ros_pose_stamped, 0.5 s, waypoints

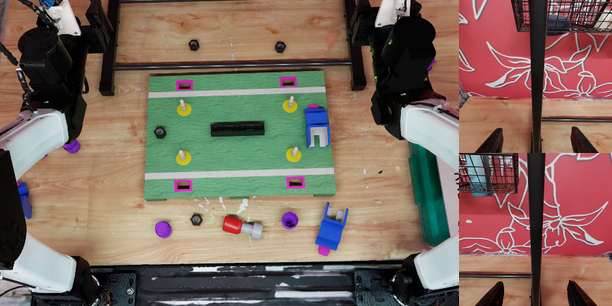R 503 -252 209, 99 -2 -10, -1 -100 2, 60. L 506 297 201, 99 1 -12, 1 -100 1, 60. Camera -7 3 846, 32 3 -95, -1 -100 -3
right_pose: {position: {x: 0.5030, y: -0.2517, z: 0.2093}, orientation: {x: 0.743, y: 0.001, z: 0.669, w: 0.012}}
right_gripper: {position: 0.0602}
left_pose: {position: {x: 0.5059, y: 0.2974, z: 0.2011}, orientation: {x: 0.750, y: 0.007, z: 0.662, w: 0.002}}
left_gripper: {position: 0.0600}

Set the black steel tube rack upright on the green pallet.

right_pose: {position: {x: 0.5084, y: -0.2501, z: 0.2187}, orientation: {x: 0.732, y: -0.004, z: 0.681, w: 0.003}}
right_gripper: {position: 0.0596}
left_pose: {position: {x: 0.5112, y: 0.2999, z: 0.2135}, orientation: {x: 0.737, y: 0.003, z: 0.676, w: 0.001}}
left_gripper: {position: 0.0597}
